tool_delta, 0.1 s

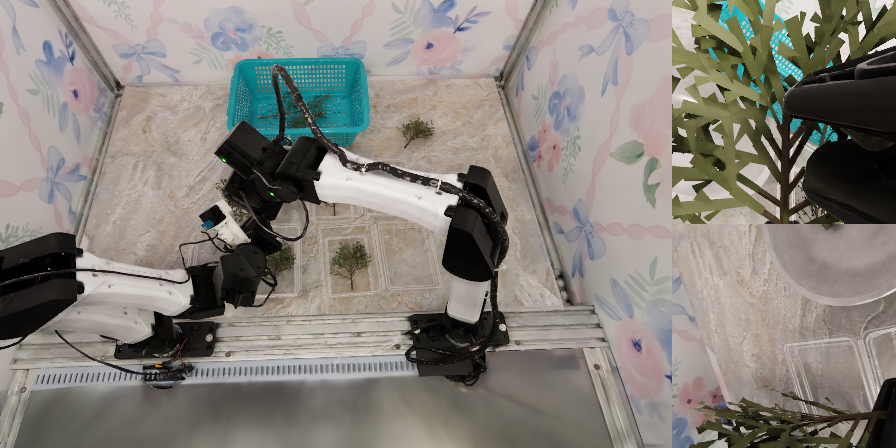R -181 630 383, -55 78 29, 75 62 -25, 13. L -152 695 385, 9 16 98, 78 -62 3, 7. Camera 838, 0 89 46, 100 0 0

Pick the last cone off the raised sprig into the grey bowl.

R492501483499499500487 L502499500501501500493
